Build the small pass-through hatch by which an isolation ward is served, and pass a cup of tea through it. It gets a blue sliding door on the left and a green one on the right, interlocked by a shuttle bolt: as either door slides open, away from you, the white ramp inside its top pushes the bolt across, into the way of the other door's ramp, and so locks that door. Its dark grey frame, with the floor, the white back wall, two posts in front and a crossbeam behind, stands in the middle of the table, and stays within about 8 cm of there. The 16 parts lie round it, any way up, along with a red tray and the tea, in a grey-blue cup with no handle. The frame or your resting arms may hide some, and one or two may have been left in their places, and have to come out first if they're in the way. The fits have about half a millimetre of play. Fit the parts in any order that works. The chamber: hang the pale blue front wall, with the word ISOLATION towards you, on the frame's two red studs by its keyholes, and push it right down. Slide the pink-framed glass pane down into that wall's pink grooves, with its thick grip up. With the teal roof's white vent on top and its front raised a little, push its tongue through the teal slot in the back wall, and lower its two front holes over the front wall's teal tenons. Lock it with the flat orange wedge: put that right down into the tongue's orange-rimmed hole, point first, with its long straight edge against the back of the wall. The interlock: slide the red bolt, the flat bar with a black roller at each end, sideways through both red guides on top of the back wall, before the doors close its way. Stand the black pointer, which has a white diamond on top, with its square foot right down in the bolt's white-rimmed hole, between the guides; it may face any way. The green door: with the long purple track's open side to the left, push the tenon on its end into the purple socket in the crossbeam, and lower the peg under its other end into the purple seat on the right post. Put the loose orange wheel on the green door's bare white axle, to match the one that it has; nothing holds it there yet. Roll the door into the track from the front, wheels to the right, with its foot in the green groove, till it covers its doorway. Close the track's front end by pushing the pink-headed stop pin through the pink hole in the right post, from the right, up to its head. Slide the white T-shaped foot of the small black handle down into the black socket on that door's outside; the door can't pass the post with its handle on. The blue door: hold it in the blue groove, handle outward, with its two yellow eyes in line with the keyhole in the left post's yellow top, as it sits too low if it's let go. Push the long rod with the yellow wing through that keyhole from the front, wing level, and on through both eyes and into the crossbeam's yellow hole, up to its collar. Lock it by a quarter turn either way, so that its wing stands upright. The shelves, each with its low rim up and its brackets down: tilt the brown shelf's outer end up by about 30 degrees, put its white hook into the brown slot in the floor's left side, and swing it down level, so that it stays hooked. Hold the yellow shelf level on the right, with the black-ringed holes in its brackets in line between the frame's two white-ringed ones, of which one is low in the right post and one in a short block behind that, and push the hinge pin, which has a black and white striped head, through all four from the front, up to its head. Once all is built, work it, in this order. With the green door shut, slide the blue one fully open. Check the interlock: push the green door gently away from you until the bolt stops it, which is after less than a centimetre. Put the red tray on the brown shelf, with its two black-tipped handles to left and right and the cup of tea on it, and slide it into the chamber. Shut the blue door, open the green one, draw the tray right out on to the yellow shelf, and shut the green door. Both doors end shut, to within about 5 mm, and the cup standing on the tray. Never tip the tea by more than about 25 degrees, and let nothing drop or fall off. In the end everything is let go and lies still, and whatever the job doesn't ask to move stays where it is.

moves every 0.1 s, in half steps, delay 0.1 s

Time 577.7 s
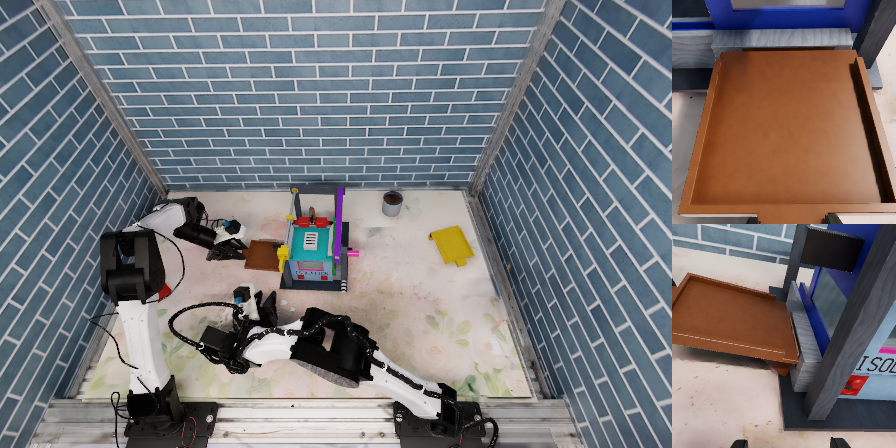C551 R451703354519526595597480486039 L429705388581559497496501400030

L502510499501500478490
L504512498499500478490
L504510498499500478490
L504506498501500482490
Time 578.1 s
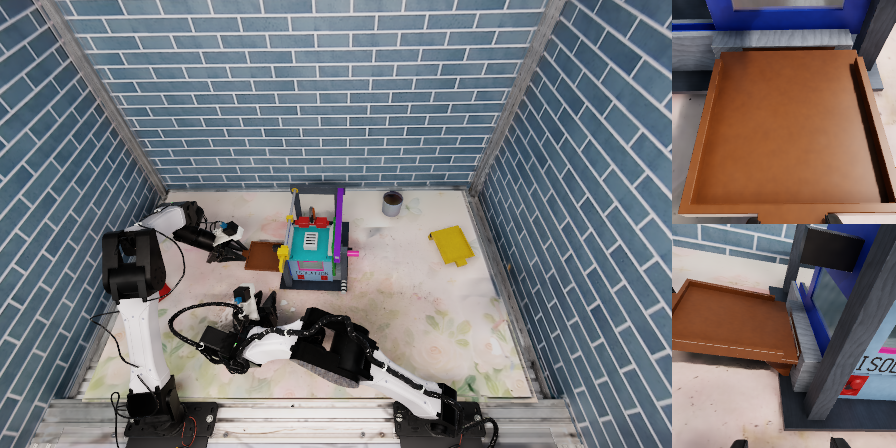C551 R451703354519526595597480486039 L429707388584554497496501400030

L502502499501500487490
L502500499502500490490
L500498500500500491490
L500498500500500491490
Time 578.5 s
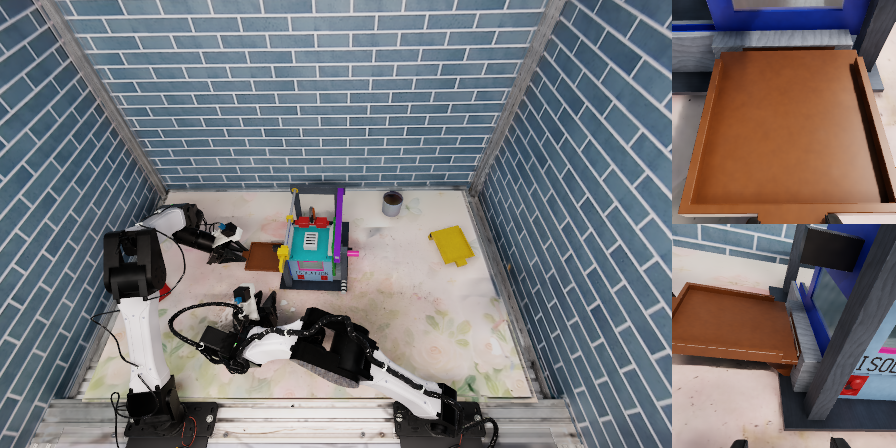C551 R451703354519526595597480486039 L429708388585552497496501400030

L502498499500500491490
L504496498501500493490
L502494499
L502494499
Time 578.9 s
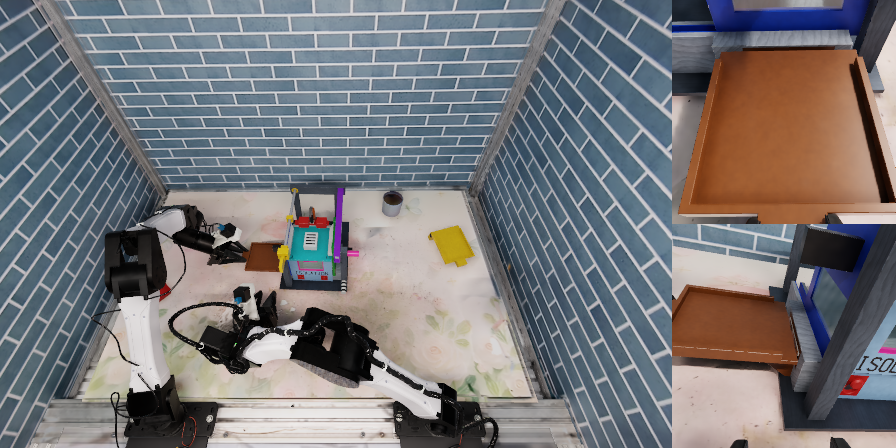C551 R451703354519526595597480486039 L429709388586550497496501400030

L504494498
L504494498499500498514
L504494498499500498514
L502494499499500498513
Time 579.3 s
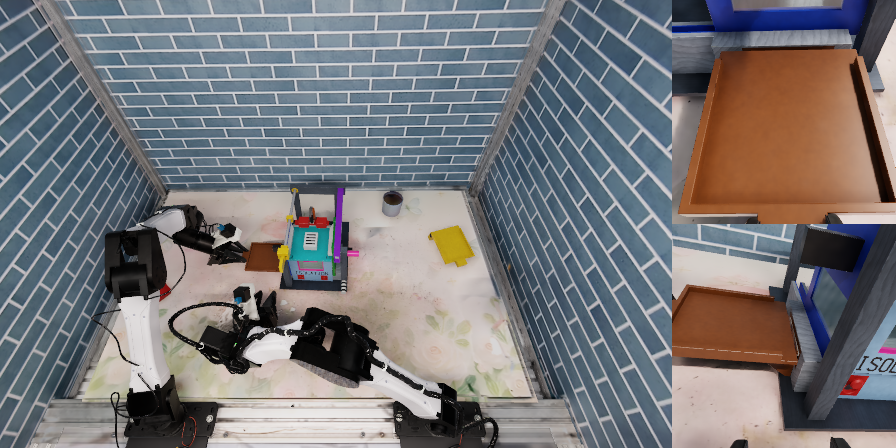C551 R451703354519526595597480486039 L428710388585552496494501400042

L504484500499498494500
L507476501499496492500
L507476501499496492500
R512498512493500499511 L494468501499496492500
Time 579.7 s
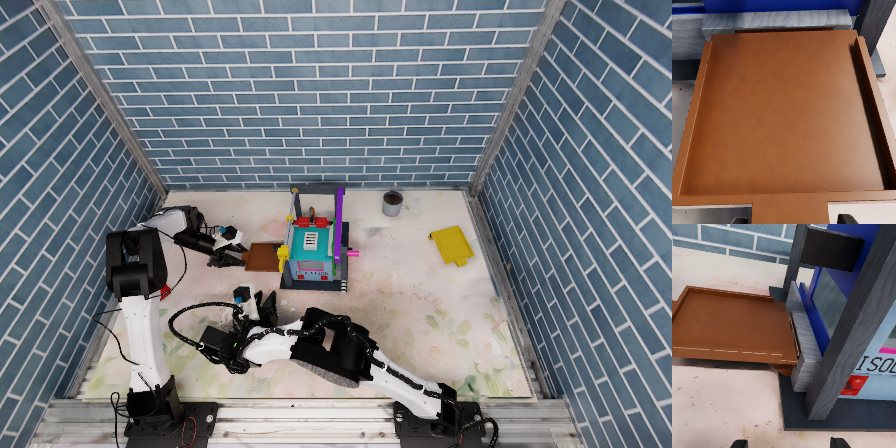C551 R451703354519526595597480486039 L428711388585553496494501400042

R525496526486502498511 L478460501499496492500
R535472510477496502506 L457448502499498494500
R538438492473490508500 L436440509
R528422474475486513500 L438448504
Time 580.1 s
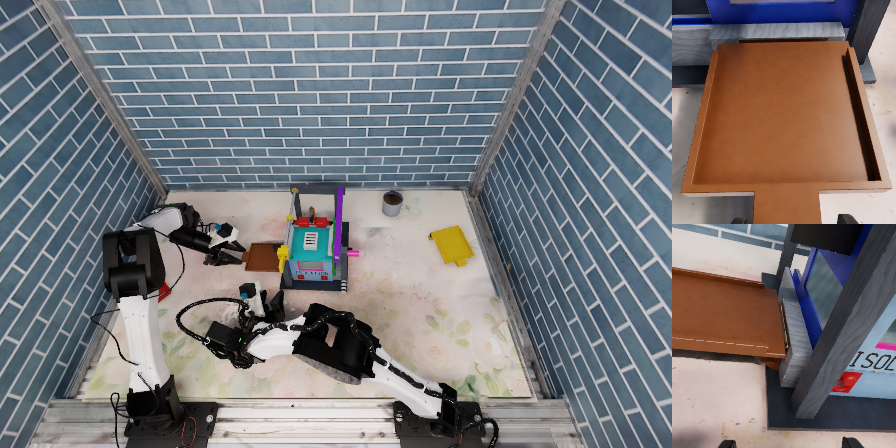C551 R457704356521534592596474488050 L423705389586551497495503400042

R526408451472482521500 L446442502502498510500
R532414431469476523500 L456428505506500524500
R551422413466472522500 L485398500515504537491
R562422408465472529500 L512366492521506546491
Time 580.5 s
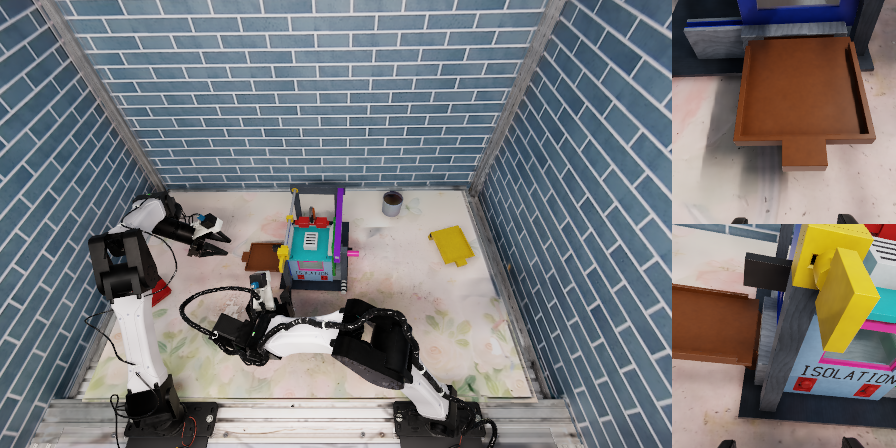C551 R464688348508547588599483500050 L415698392582557500496506400039

R560440424468474530500 L531362477518504545495
R556460440471478528500 L545372473518502540500
R551476448474480525500 L543396469514498535500
R529492463481484517500 L520438480507494525500
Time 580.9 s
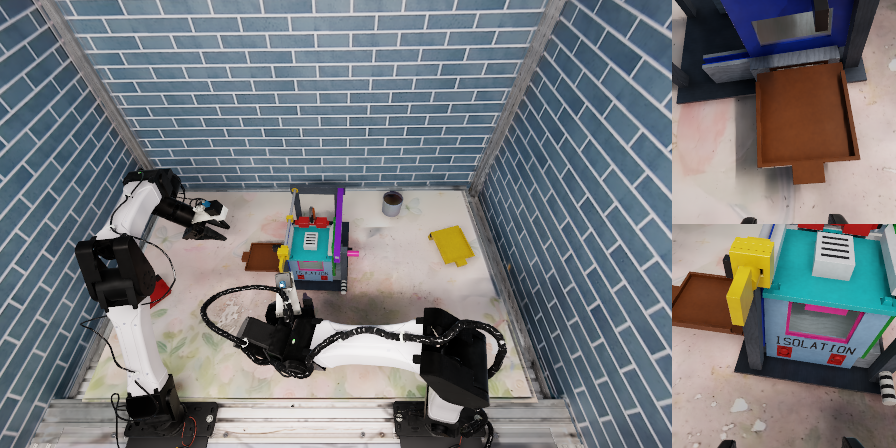C551 R476678338491558581599498512050 L423677388571571504489516402034

R531492471482484519500 L519448478506492524500
R536492477484484523500 L526446475508492523500
R549488478482482528500 L539432469513492525500
R529480487487486525500 L533434476515494519500
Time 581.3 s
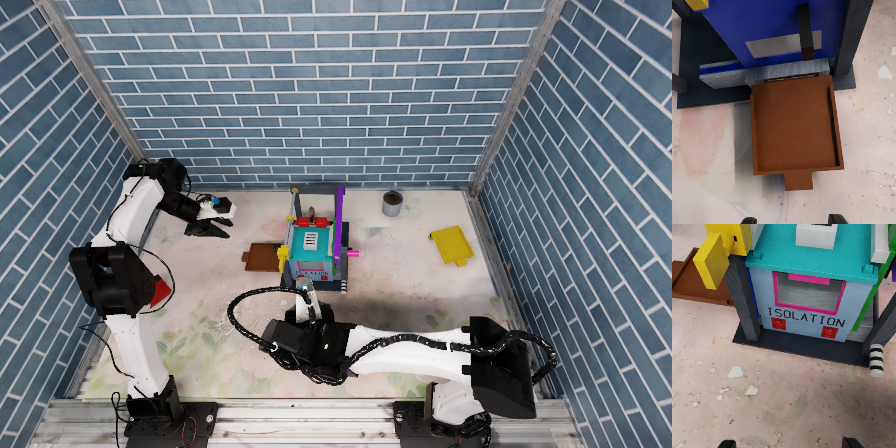C551 R485678333482564575598507519050 L429671384563577505488516402034

R526478504493488529500 L535434475517490519500
R527486516495486528500 L535444475515486519500
R546490525497484532500 L541444470518484520500
R523478518500484529500 L533450481518488516500
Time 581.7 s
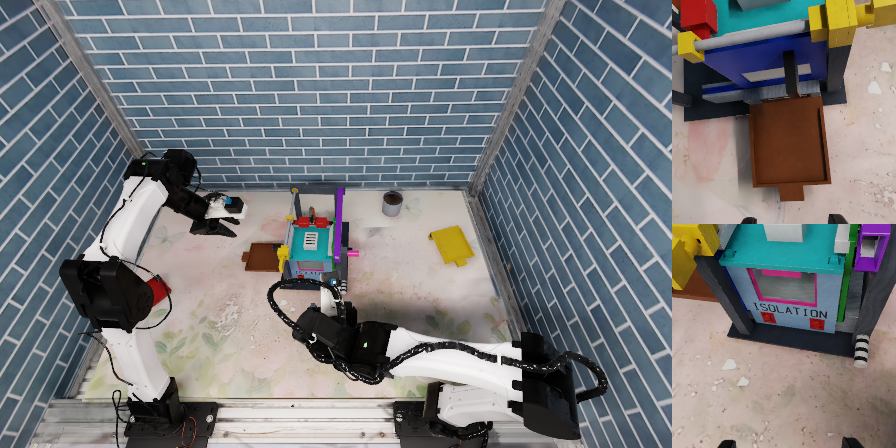C551 R497677336472564572596520519050 L438663377556582510487520403034

R512468527509484525500 L537448479519484513500
R510468542513486518500 L539452480520480511500
R526472558518490516500 L549454473520478511500
R515468544516490515500 L540456482521482508500
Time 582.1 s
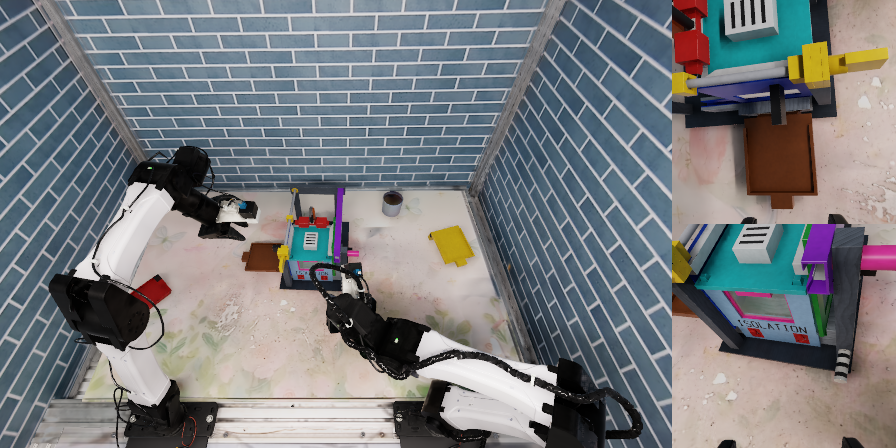C551 R503677342469561573595524520050 L445659371551585514490522403034

R511460543520488511500 L544458485521478504500
R514458551523490507500 L549468487521472502500
R532460562524494505500 L560472482522468501500
R519462546522492505500 L550468493522474499500
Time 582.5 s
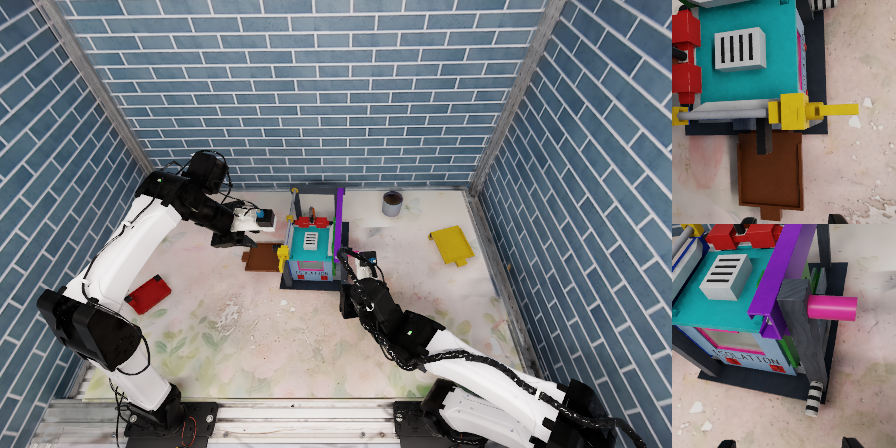C551 R512675351471556578595523520050 L456657363546586520494526404034

R517460543522490501500 L548472500522470495500
R523458547523492498500 L551480506522464490500
R542458558524496494500 L563494498520460491500
R526464543521494497500 L554482502521468488500
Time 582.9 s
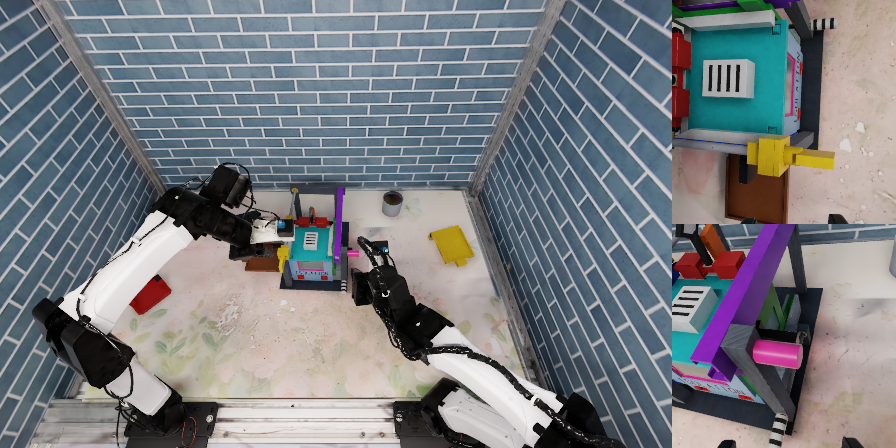C551 R520672359475552582597518519050 L466661357543587526503528404034

R525470541519492494500 L553482511522464486500
R531474545517492490500 L553490515521460484500
R549478555516496486500 L563500509520458482500
R530476541516494491500 L555490510520468482500
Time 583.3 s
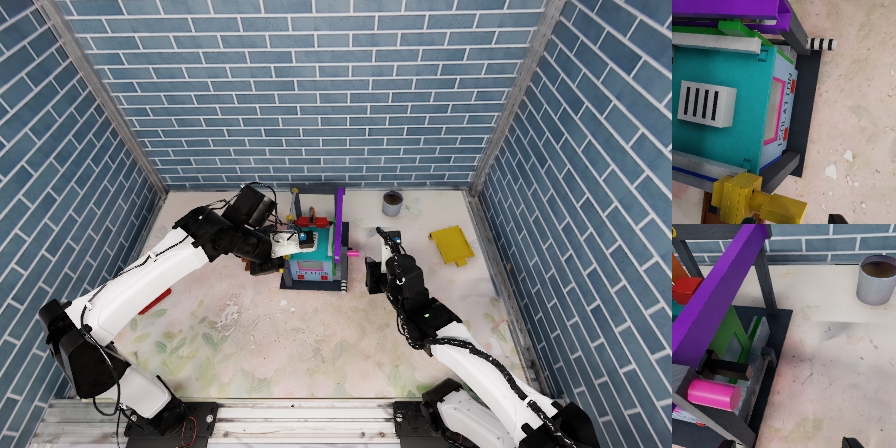C551 R528673364480551584598511517050 L473666354540586532514529405034

R528472538516492491500 L550492514521464479500
R534468542517492488500 L554496517522460477500
R554470550515496484500 L560510512521456478500
R534468542515494489500 L552494514519466478500
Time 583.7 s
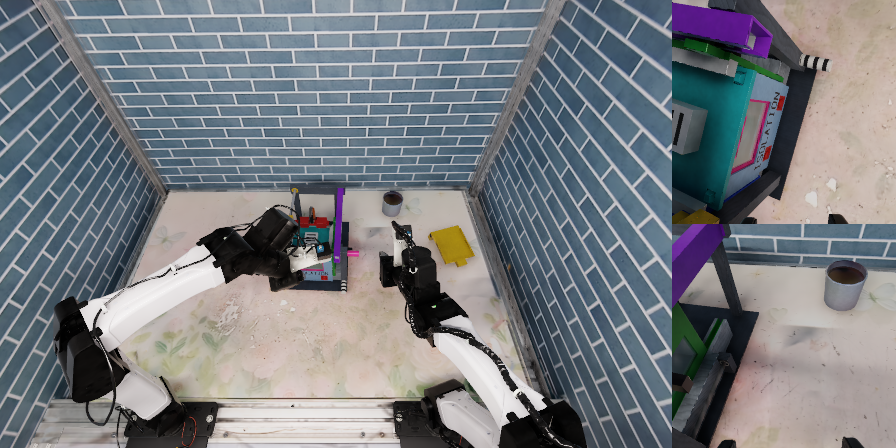C551 R539676369488553584599502513050 L481673350537584539527530409034

R534462542516492491500 L552498518521464478500
R542458545515492489500 L553514520520460476500
R560460550514496487500 L558536511519456478500
R539460542515494489500 L551524512517464479500
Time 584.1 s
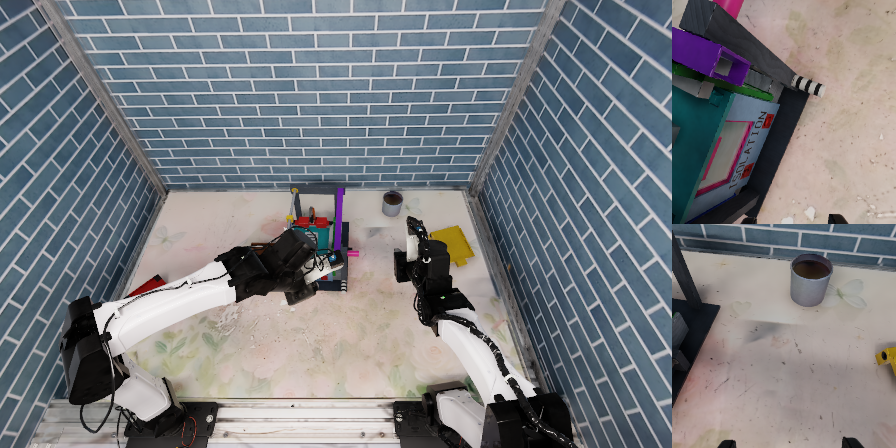C551 R548677373493555583599496511050 L486679347535582545538532413034

R536466536513490490500 L548516518519462478500
R545470537510490489500 L545512521522458475500
R565474541508494488500 L547522516523456472500
R542472534509492491500 L539516513520464476500
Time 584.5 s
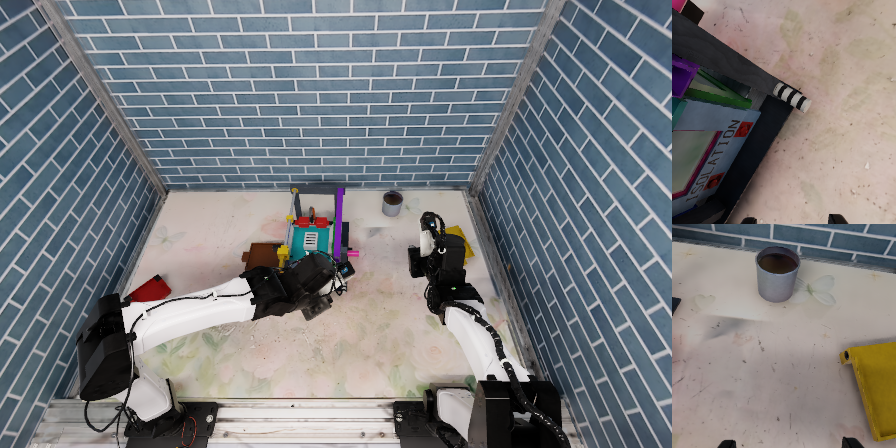C551 R559679377499558582599490509050 L493688344531579553552533421034

R539480528507490492500 L535512515522464475500
R546486525504488494500 L533504520525462473500
R566492529501492493500 L534512517526460471500
R545486526504490494500 L529506515522468477500
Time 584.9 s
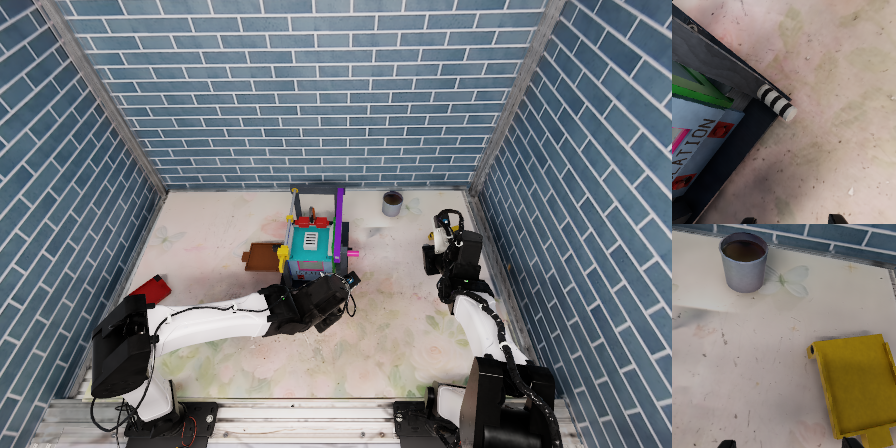C551 R570681378502561579599487508050 L496695342528575560563533429034

R539494522501488497500 L523502518522470475500
R545500517499488498500 L522492521523468474500
R564508519496490500500 L523496518523468474500
R545502517500490500500 L522494514521474478500
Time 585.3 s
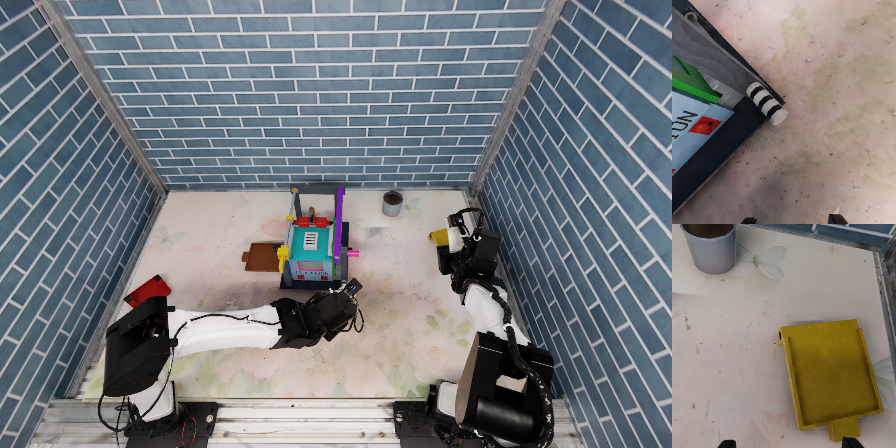C551 R579685379502565576599487508050 L498698341526571566570533437034

R537508514499486503500 L516494517521476479500
R539514513499486507500 L513490518521476479500
R555524515495488509500 L515490518523474479500
R540514515497488508500 L514488516520478480500
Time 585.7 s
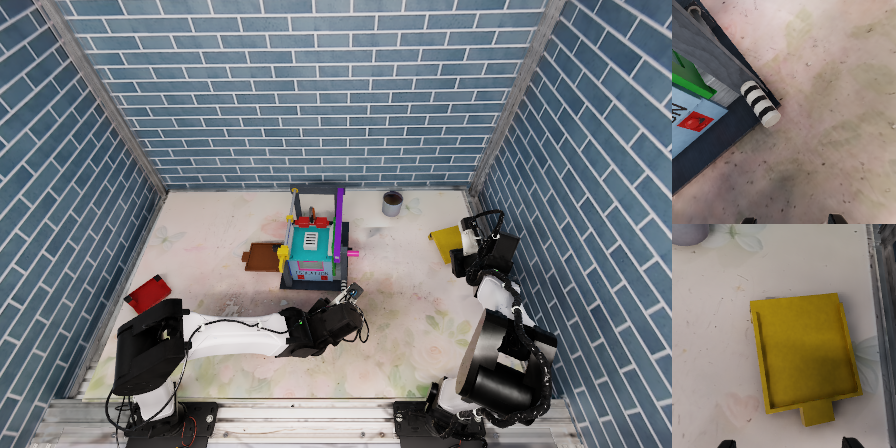C551 R589692378500571570599491509050 L499702341524567571576532444034

R527522521499486512500 L511490515520478480500
R525528526499486513500 L509490516521478479500
R530538528498488516500 L510492513521478479500
R520536535501488513500 L512496512523476479500
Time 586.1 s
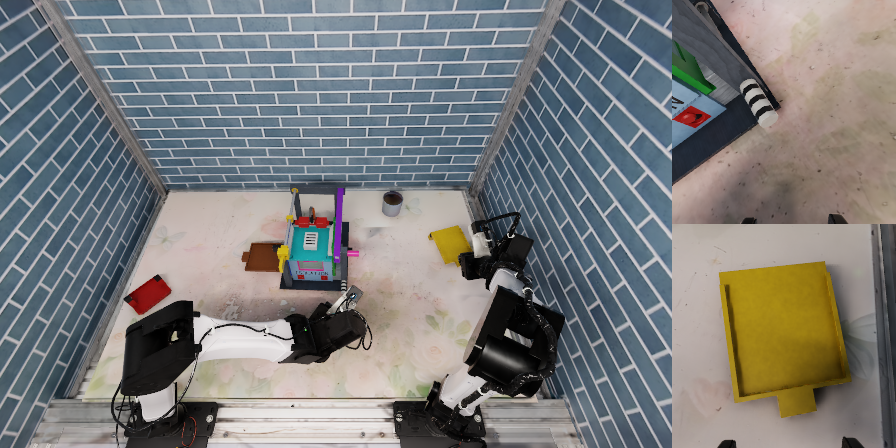C551 R594700380495575566599497511050 L500704340522563574580532449034

R504524542507488510500 L512494512524474476500
R494502540511488506500 L510492513527472472500
R496486535514490502500 L508492514527470472500
R499474531516492502500 L507488515527472472500
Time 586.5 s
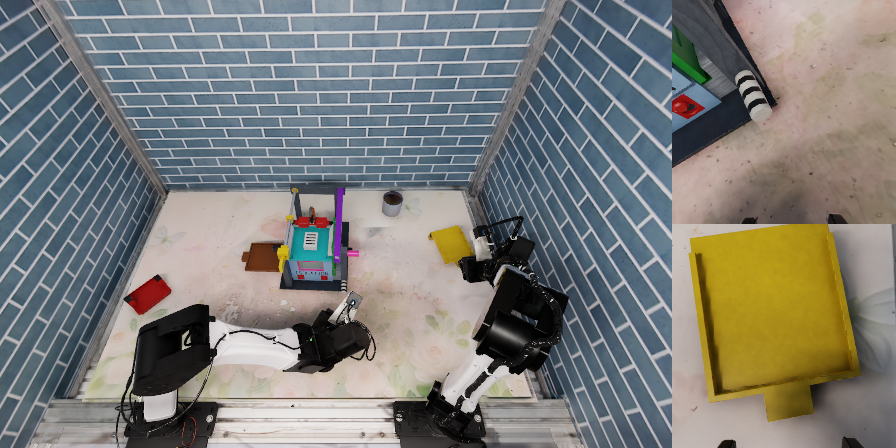C551 R596706381491577563599502512050 L501708339519558579585530457034

R498472529515492500500 L507484516527472472500
R499474527513492501500 L506480517527474472500
R499476527513492501500 L505478515527476472500
R499482522512494501500 L504480514525476473500
